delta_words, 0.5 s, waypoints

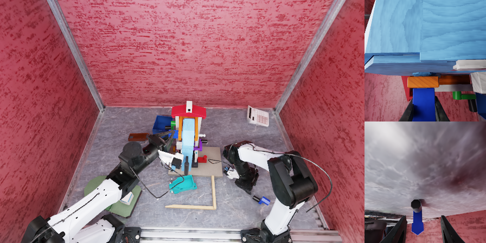R 324 849 318, 44 85 -27, 60 -6 79, 45. L -37 586 426, 68 0 73, -1 100 1, 24. Camera 898, 0 76 65, 100 -1 0

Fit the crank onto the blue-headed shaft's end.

R right 13 up 12 near 29 tipnear 8 tipright 4 open 1 L right 6 down 1 near 5 cw 2 close 24
